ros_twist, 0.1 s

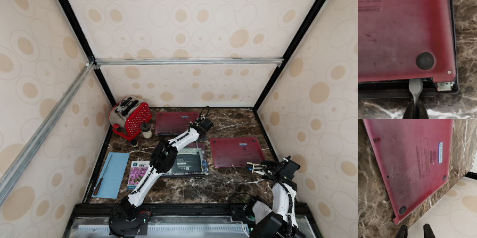R 227 -408 95, 70 -8 -71, 70 -8 71, 20. L 450 -63 33, 48 -4 -88, -3 -100 2, 5. Camera -105 66 907, 63 0 -77, 0 -100 0

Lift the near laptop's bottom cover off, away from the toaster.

right_twist: {linear: {x: 0.000, y: 0.000, z: 0.000}, angular: {x: 0.00, y: 0.00, z: 0.00}}
right_gripper: {position: 0.021}
left_twist: {linear: {x: 0.000, y: 0.000, z: 0.000}, angular: {x: 0.00, y: 0.00, z: 0.00}}
left_gripper: {position: 0.000}
